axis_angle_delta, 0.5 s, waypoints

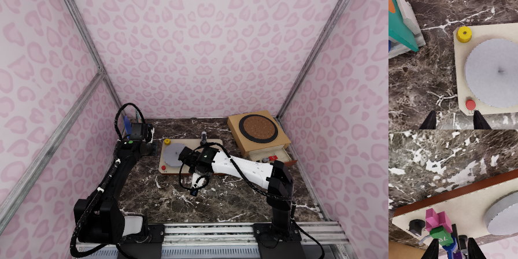R 243 36 141, 32 3 -95, 30 94 13, 30. L 345 279 196, 53 -5 -84, -9 -100 1, 39. Camera -115 61 888, 65 0 -76, -1 -100 -1

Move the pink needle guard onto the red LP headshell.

right position: -0.2 -2.3 -1.0; rotation: -0.50 0.02 0.86 15.1; gripper: 2.9
left position: 0.0 0.0 0.0; gripper: 3.9
